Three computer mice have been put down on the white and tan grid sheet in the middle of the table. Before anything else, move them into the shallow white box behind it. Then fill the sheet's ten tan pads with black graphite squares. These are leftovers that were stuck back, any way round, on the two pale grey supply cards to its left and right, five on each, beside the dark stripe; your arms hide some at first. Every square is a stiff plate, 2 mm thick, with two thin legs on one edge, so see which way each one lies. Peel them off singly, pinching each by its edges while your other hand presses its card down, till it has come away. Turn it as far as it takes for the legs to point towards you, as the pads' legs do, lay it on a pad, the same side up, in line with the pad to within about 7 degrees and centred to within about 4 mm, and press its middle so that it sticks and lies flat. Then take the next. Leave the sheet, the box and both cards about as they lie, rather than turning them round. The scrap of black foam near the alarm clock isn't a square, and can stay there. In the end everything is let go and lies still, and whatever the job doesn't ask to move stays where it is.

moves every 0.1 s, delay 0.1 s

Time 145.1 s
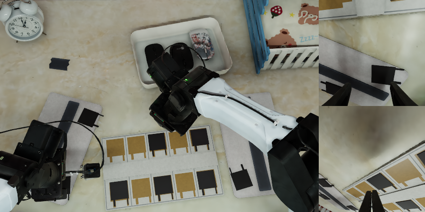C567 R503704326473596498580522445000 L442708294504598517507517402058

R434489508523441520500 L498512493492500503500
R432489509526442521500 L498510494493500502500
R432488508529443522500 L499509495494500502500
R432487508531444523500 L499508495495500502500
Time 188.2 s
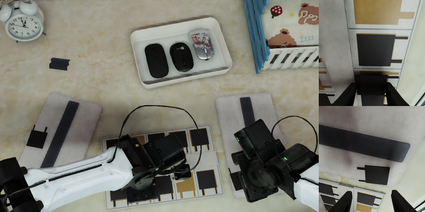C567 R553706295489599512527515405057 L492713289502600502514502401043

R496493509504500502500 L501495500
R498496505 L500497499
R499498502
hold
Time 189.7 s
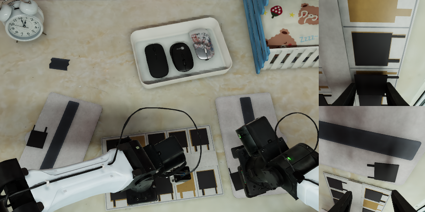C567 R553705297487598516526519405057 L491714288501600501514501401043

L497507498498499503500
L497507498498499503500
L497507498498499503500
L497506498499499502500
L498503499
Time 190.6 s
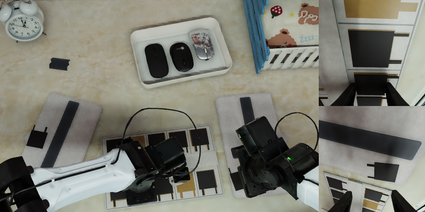C567 R552705297487598516526519405057 L491715288499600500515500401043

L500501500500500501509
hold
hold
hold
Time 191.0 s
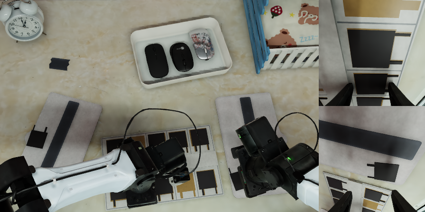C567 R552705297487598516526519405057 L490715288498600500515501401052

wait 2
L504490502501500496500
L507480504504500493500
L508475505505500491500
L510471506506500490500
L508478505505500492500
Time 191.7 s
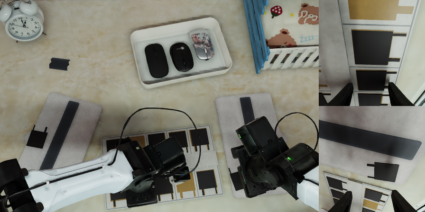C567 R552705297487598516526519405057 L491711289502600503515503401052

L505486504503500495500
L505494502501500497460
L505498502500500499460
L504501501500500500468
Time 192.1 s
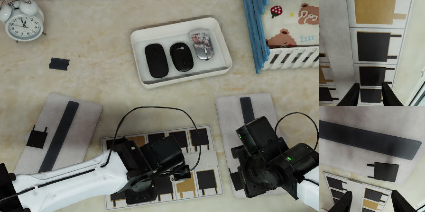C567 R552705297487598516526519405057 L491710289503600503515503401013

L504505501499500501488
L503507501499500501500
L502507501499500501500
L502508501499500501500
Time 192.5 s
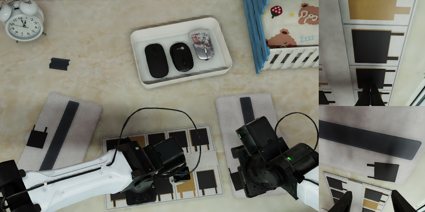C567 R552705297487598516526519405057 L491713288499600501515501401000

L502510501499500501500
L502512501499500501500
L502512501500500501500
L502513501
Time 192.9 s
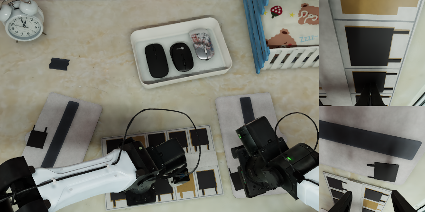C567 R552705297487598516526519405057 L490715287496600499515500401000

L502513501
L501513500
L501514500
L505499503501500497500
L508485505503500493500
L512473507506500489500
L516461510509500484500
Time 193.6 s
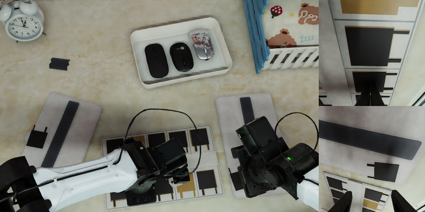C567 R552705297487598516526519405057 L490714288497600500515501401000

R497502499499500499500 L517459514508500484500
R495504499497501499500 L515465516505501488500
R496508498495501498500 L519477529502502489500
R499512495493501496500 L523483542501503487500
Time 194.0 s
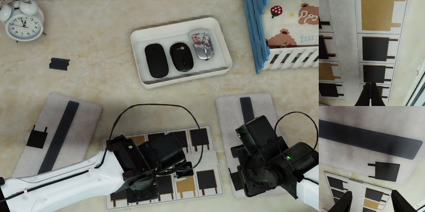C567 R552705298488598515526517405057 L494704291509599506515505401000

R501515493492501496500 L529490557500504484500
R501515493493501496500 L535493565500507482500
R502516493493501495500 L541492570500509479500
R502515492493501495500 L544489572502510477500
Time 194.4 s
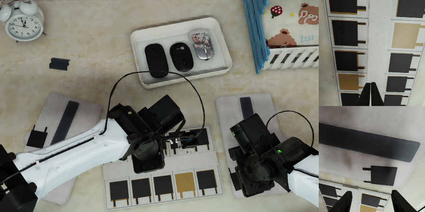C567 R553708297491599509526511404057 L500704308517598504517501401000

R502515492493500496500 L545488569502510476500
R502513493493500496500 L546488567502510477500
R502512493494500496500 L558488552502511476500
R502511493495500496500 L569487537502510476500
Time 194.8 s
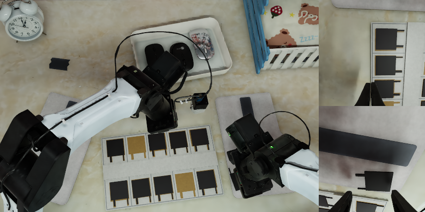C567 R553712295495600502527504404057 L511704330535594503513498401000

R502509494495500497500 L578487520502510476500
R502509494496500497500 L585486512502509476500
R502508494496500497500 L588485508502508475500
R502507494496500497500 L588484509502506475500
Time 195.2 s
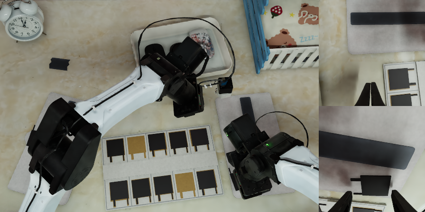C567 R554714294497600499527500404057 L536705338554584500503498400000

R502507494496500498500 L579485511502504477500
R502507494496500498500 L571486512502504478500
R502506495497500498500 L554497510501503482500
R502506495497501498500 L541508508501502485500
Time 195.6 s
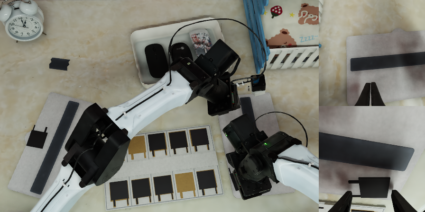C567 R554715294498600498527498404057 L556705341566575499500498400000

R502506495497501498500 L524514505501502489500
R502506495497501498500 L516513505501502491500
R502506495497500498500 L513501505503502491500
R502505495498500498500 L511495504503502492500
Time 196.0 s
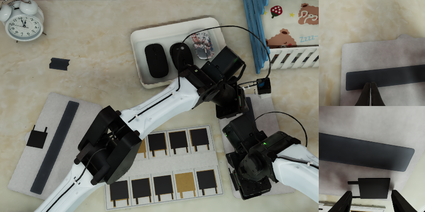C567 R554715294498600497527498404057 L562712341569572498500497400000

R501504496 L509494503502502493500
R501503496 L508493503502502494500
R501503496 L508493502502502494500
R502503497 L508494502502502494500
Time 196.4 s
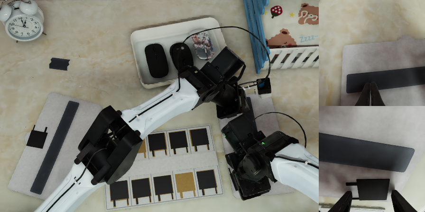C567 R554716293499600496527497404057 L563713342570571498500498400000

R502502497 L506495502502502495500
R502502497 L504497501501501497500
R502501498
R502501499
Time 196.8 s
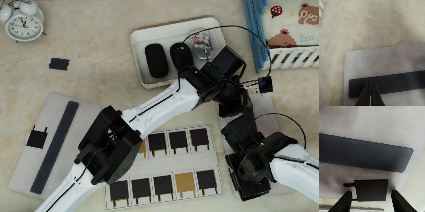C567 R554716292499600495527496404057 L565711342574568498498500400000

hold
L499502500
L499502500
L499502500
L499502500
L499502500
L499502500
hold
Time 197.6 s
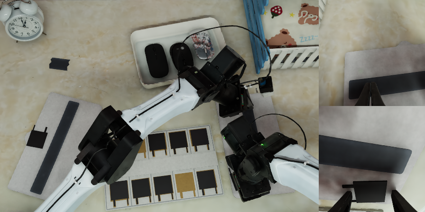C567 R554716292500600496527496404057 L565711342574567498498500400000

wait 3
L499509501
L499517501
L496525498
L494528497
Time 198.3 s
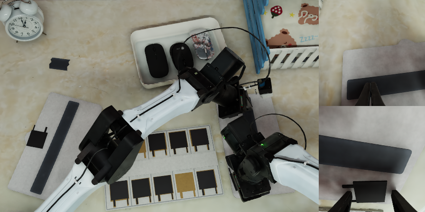C567 R554716292500600496527496404057 L564714342573568497498499400000

L496517499
L495517498
L494517498499498504500
L493517497499498505500
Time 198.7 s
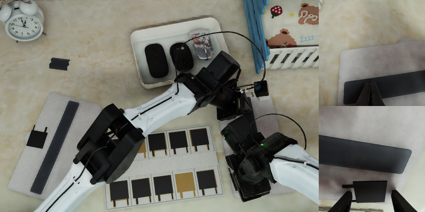C567 R554716292500600496527496404057 L565715342577563497496500400000

R500500500500500500479 L492518497499498506500
R500500500500500500479 L491518497498498506500
R500500500499500500488 L491517497498498507500
R500500499499500500494 L491517497498498507500
